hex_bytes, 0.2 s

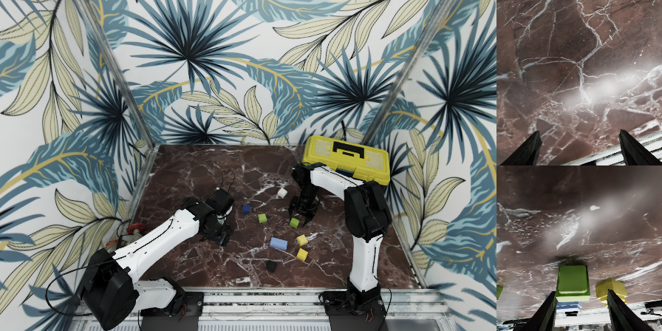R 208 846 394, -18 92 -36, 88 -2 -48, 51. L -106 776 307, 6 99 15, 90 1 -43, 78. Camera 885, 1 78 63, 100 -1 0

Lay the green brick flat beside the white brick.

8147F984E807803809714800800800800800800284
